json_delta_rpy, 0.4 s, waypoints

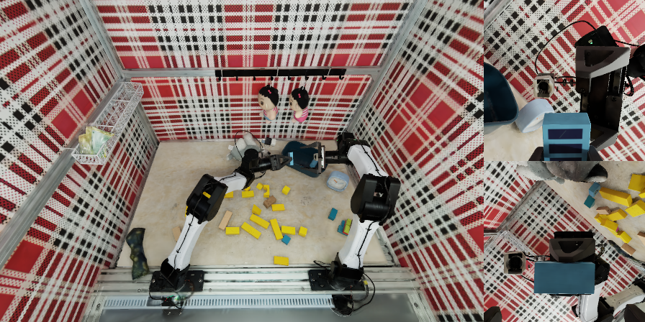R 440 -220 217, 22 93 -30, -75 -4 -66, 86. L 446 -156 201, 19 -98 8, -65 -6 76, 28. Camera -119 52 888, 63 0 -78, 0 -100 -1

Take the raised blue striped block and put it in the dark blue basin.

{"right": {"position": {"x": 0.0, "y": 0.1, "z": 0.2}}, "left": {"position": {"x": 0.5, "y": 0.5, "z": 2.5}, "rotation": {"roll": -0.4, "pitch": -0.5, "yaw": 0.1}, "grip": 0.19}}
